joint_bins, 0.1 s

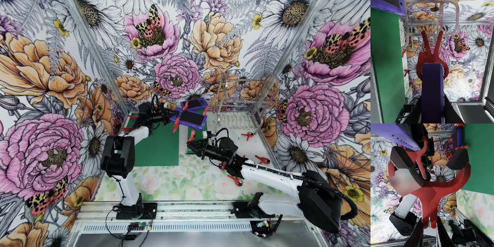R joints 44 77 38 35 -22 91, 255 31 256, 40 91 -8, -8 -5 -100, 18. L joints -6 111 73 42 72 -93, 452 100 275, 22 -98 1, 0 1 100, 22. Camera -65 58 796, 65 -1 -76, -1 -100 0

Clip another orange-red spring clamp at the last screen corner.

128 128 128 128 129 128 0 128 128 128 128 128 128 0
